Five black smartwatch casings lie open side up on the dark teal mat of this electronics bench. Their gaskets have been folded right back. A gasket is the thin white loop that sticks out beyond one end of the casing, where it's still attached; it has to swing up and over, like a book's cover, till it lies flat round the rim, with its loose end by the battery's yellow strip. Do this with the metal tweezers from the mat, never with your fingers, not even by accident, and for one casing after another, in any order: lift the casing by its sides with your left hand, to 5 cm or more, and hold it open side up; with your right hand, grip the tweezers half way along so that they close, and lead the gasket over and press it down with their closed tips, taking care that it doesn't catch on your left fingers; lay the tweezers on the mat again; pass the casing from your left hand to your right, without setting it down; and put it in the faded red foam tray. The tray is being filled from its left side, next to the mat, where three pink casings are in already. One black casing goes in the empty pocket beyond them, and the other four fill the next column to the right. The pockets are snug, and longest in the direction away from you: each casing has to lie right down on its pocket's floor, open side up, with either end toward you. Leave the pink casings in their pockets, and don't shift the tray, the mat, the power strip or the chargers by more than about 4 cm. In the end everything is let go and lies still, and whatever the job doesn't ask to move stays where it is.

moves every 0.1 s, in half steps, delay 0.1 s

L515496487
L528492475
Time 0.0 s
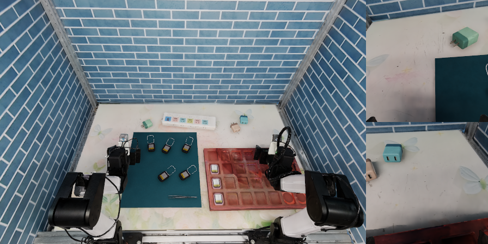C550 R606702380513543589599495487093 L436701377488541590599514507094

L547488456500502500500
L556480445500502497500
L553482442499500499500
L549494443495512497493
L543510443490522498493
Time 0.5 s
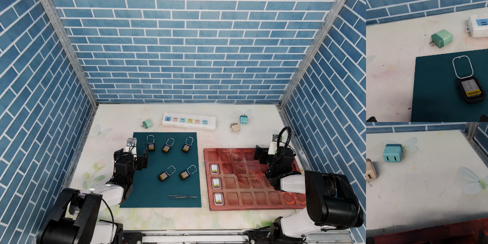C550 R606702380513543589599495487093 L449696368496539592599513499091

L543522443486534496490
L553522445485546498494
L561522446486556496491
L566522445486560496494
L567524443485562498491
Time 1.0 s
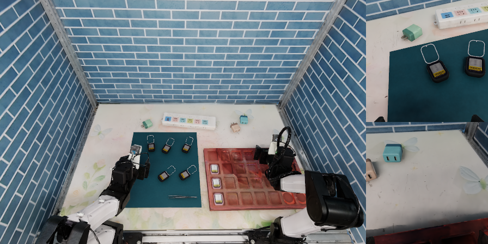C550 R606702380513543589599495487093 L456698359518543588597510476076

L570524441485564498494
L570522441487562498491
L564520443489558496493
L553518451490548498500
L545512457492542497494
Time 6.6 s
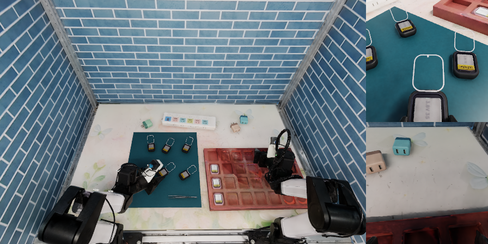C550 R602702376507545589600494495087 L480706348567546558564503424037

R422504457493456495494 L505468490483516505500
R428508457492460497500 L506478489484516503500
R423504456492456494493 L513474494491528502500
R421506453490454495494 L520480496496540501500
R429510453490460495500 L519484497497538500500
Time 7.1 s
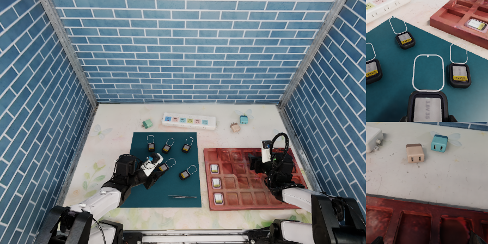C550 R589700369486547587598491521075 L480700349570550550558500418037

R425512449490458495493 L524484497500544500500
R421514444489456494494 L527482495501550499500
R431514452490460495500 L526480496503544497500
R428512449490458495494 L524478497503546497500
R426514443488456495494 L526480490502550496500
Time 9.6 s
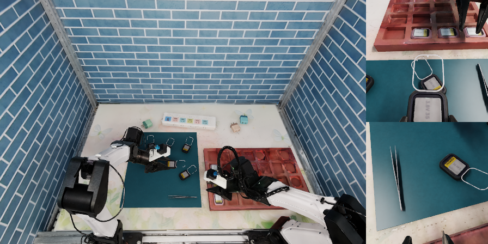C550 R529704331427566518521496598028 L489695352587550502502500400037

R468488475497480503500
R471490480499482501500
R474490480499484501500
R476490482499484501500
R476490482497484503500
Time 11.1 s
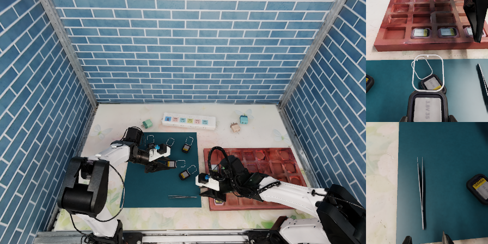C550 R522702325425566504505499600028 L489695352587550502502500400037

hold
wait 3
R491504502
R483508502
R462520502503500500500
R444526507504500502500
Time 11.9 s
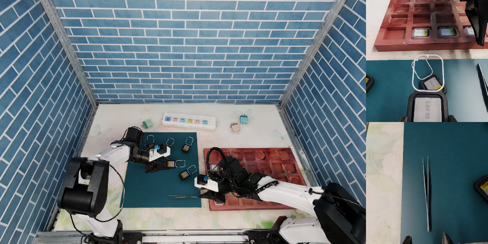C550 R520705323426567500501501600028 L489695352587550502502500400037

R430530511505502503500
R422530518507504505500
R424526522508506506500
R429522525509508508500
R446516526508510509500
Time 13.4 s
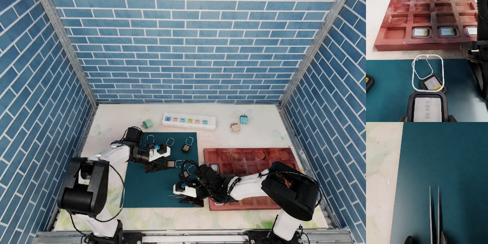C550 R501717323425566498498500600022 L489695352587550502502500400037

R501502510503506500487
R501500507501504501490
R501502501501502501493
R503504500500502500494
R504504499
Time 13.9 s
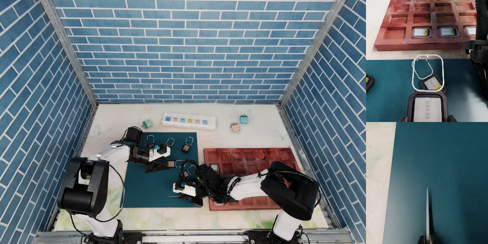C550 R500717325424565502501498600003 L489695352587550502502500400037

R506506498
R506506495
R506504495499498499504
R506506495
R504506496
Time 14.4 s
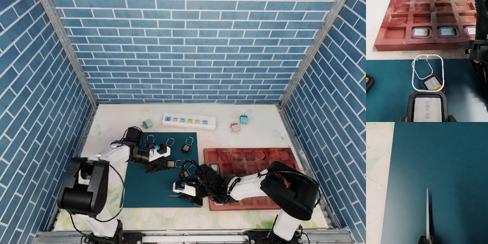C550 R500717325424565502501498600003 L489695352587550502502500400037

R504504496
R504506496
R504492496
R506478495
R506446495
R504412496497502500500
R500396506496510504500
R496396511493518507500
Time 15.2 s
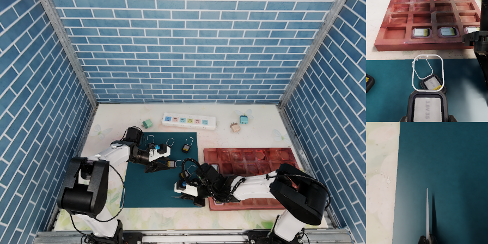C550 R502710323426567501502500600003 L489695352587550502502500400037

R506428513483532505500
R516454512476542503500
R518462514473548505500
R520464514473552505500
R520466514471552507500
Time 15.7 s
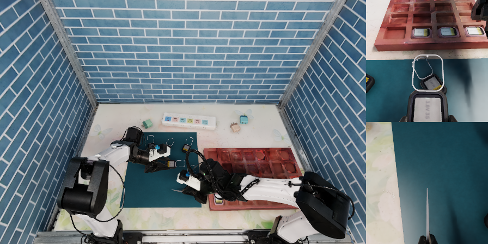C550 R505702325425566508520512597003 L489695352587550502502500400037

R519464515473554508500
R520464517473554508500
R520464517473554508500
R522462518474554510500
R522464518473556508500
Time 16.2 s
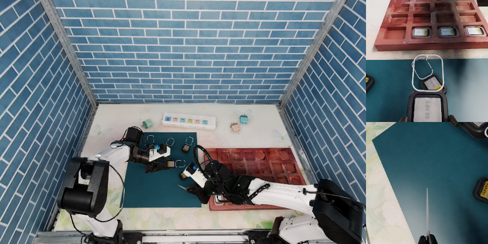C550 R509698326428567519550531581003 L489695352587550502502500400037

R523466517474556507500
R523466517474556507500
R514466528480548507500
R503464537485540508500
R493462541492530509500
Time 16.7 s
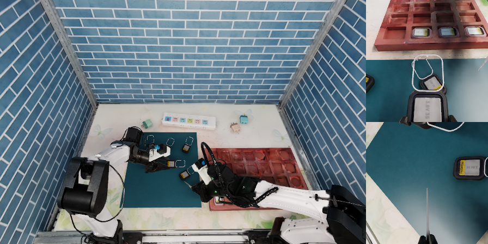C550 R514697327435571526570542558003 L489695352587550502502500400037

R486460542498522510500
R486468542501514507500
R485470540504510507500
R483468539505508506500
R481466536507506507500
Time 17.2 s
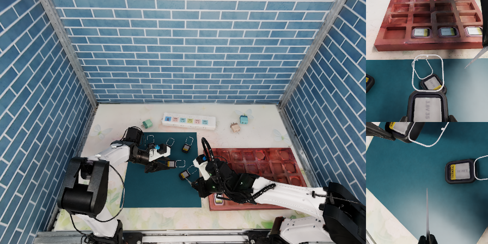C550 R513697330437572528573544551003 L489695352587550502502500400037

R481464533508504509500
R484464527508504509500
R486464523508504509500
R485464522508504509500
R485464522508504509500
R485464522508502509500
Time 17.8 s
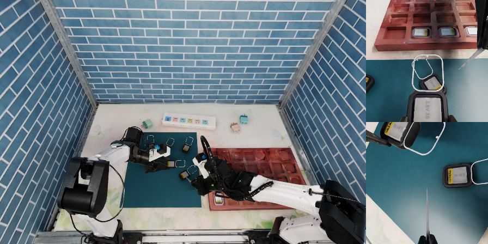C550 R513697332437572529574545551003 L489695352587550502502500400037

R487468519507502507500
R493480514505502506500
R495490507
R497494503
R499496501
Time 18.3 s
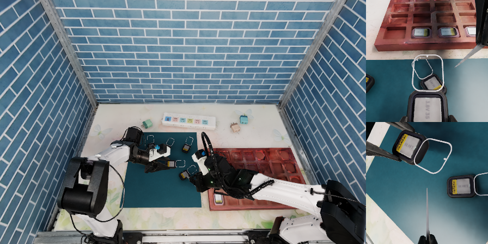C550 R511693334435570531573546551003 L489695352587550502502500400037

hold
hold
hold
hold
hold
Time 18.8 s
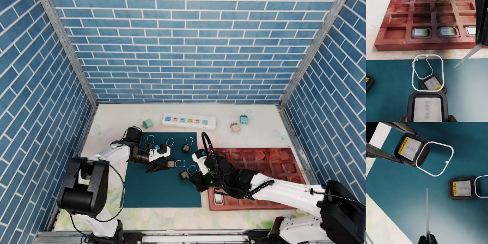C550 R511693335435569531573546551003 L489695352587550502502500400037

R500502503
R497504508
R490506519
R485512529
R479510534
R478504533
R482488522
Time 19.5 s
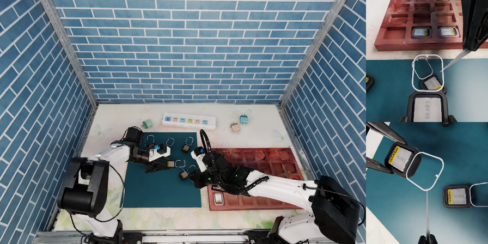C550 R510695340436570533575545549003 L489695352587550502502500400037

R485476510
R486470502
R488472495496496498500
R485476492495496497500
R482482489495496497500
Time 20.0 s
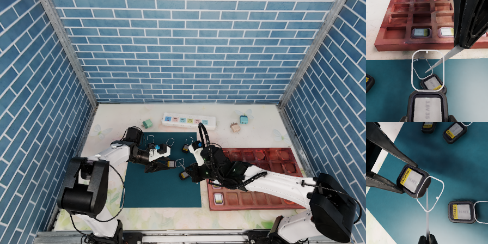C550 R506688343434567535573546550003 L489695352587550502502500400037

R478490487493496495500
R471500483492496494500
R468512482492496494500
R468522485493498493500
R472530487493500493500
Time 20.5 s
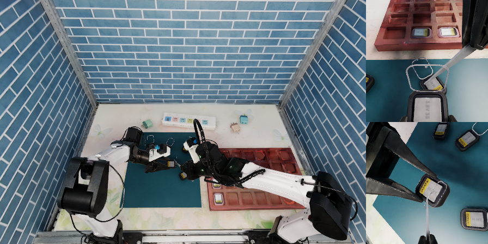C550 R501685342433567533572546552003 L489695352587550502502500400037

R472534490495500494500
R476534491495500497500
R479530494
R483528496
R488528495
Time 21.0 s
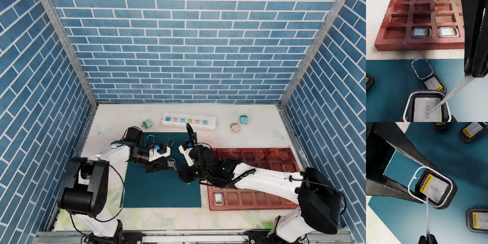C550 R498689342435569532573545551003 L489695352587550502502500400037

R491528492
R495530491
R498530489
R501530489496500496500
R501528489495500494500
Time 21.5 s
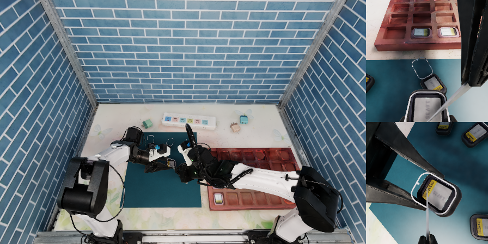C550 R496690342433567533572546552003 L489695352587550502502500400037

R502528487495500494500
R502528487495500494500
R502526487495498494500
R503514492
R503502495
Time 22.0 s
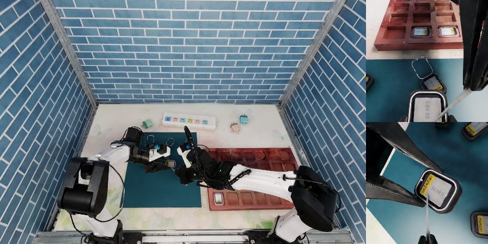C550 R496692341434568532573546551003 L489695352586550502502500400037

R503492495
R505484493
R505480493
R505478493
R505478493
R505478493
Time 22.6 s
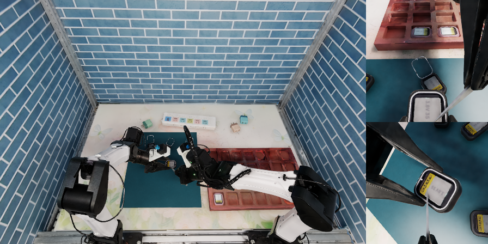C550 R496692341435569532573545551003 L489695352586550502502500400037

R504478496
R504478496
R503478495
R503478495
R502480496
R499482499
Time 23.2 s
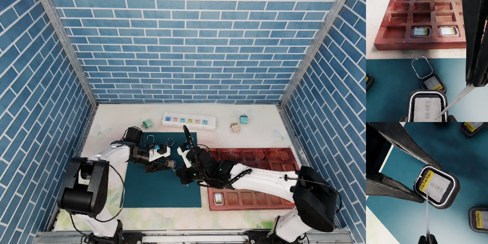C550 R497691340437571531574544550003 L489695352586550502502500400037

R496484501
R494488502
R496492501
R496496501
R496496501
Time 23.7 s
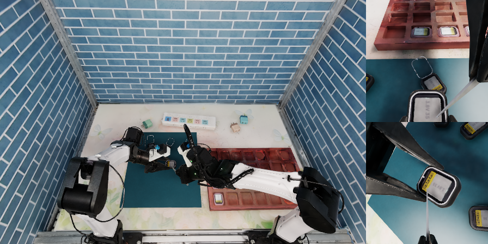C550 R497690340436570531574545551003 L489695352586550502502500400037

R499496501
R497496503
R497496503
R497498503
R499496501
R499498501
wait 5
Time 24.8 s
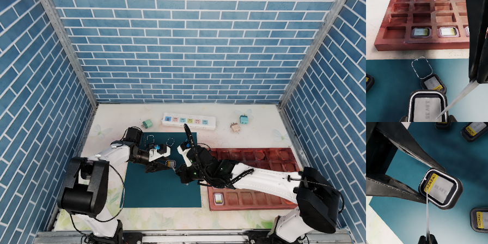C550 R497689341435569532573545551003 L489695352586550502502500400037

R511500488
R521498476
R534500457503496500500
R543512443504490496500
R534528451512480492500
R521538466519470488500
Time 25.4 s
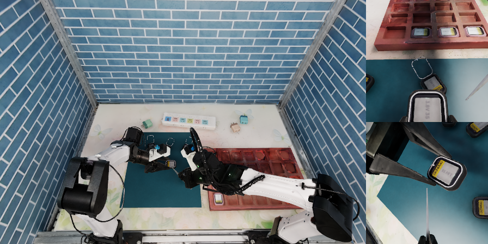C550 R501686333432566531570546555003 L489695352586550502502500400037

R509544476526460487500
R504548475529454488500
R502544475532452491500
R500542476532450491500
R501542477535450491500
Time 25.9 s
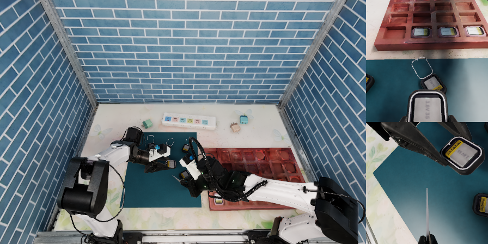C550 R502691329428565524555532577003 L489695352586550502502500400037

R501544477535450491500
R503550476533450489500
R503552476532450488500
R504554478532450488500
R507558478531450486500
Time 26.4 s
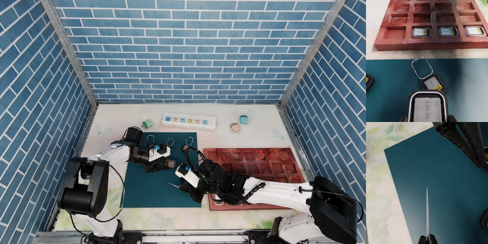C550 R501694325424563516530513594003 L489695352586550502502500400037

R508568479526456487500
R507578481522460489500
R504596486515472490500
R501604492509482492500
R502590496503490495500
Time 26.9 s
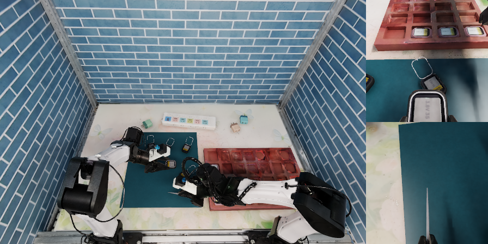C550 R500704322424564509511500599003 L489695352586550502502500400037

R503570497503494497500
R501548499
R503544497
R509544495
R513544494498496494500
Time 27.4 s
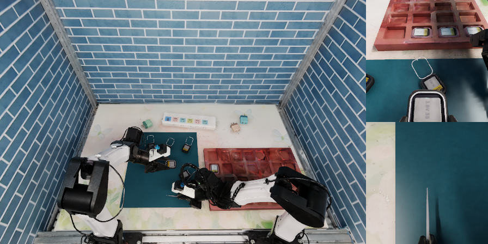C550 R498712323423563509509497600003 L489695352586550502502500400037

R515538492496496493500
R516536491496496493500
R516536491495498491523
R519536491495498491523
R519538491494498490515
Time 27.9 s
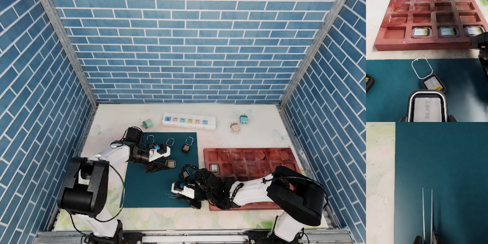C550 R498713323422562509508497600017 L489695352586550502502500400037

R519534491495498491500
R512522495496500493500
R507512496
R503492500
R503480500
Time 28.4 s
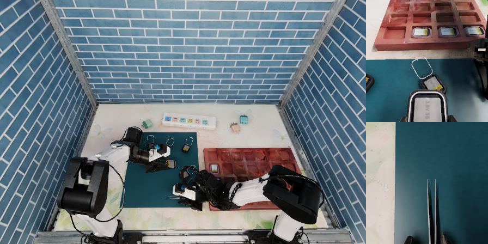C550 R500717322424565507508498600025 L489695352586550502502500400037

R504448504500500500500
R501414510501500504500
R502396544502496517510
R507398571503494527510
R516428585501492528517
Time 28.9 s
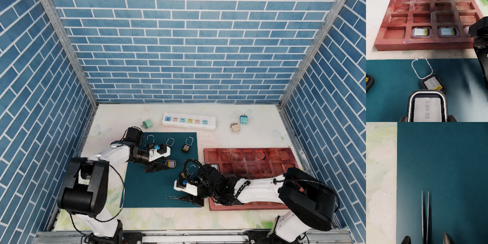C550 R501707326422562507508498600032 L489695352586550502502500400037

R517446573501486528512
R506448564502482530506
R496456544503482527500
R488454540505484527509
R485454537507484526509
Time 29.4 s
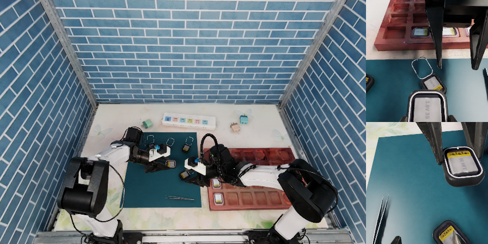C550 R506700342413549505506501600050 L489695352586550502502500400037

R485454543506486524505
R487458543506490522500
R488462532506490519500
R487468519505492514500
R482474513505494512500
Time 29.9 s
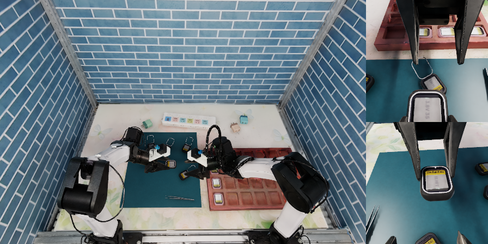C550 R506697349409541502502501600055 L489695352586550502502500400037

R478476511504496507500
R474478513505498506500
R472480514504498504500
R472482514
R474486510
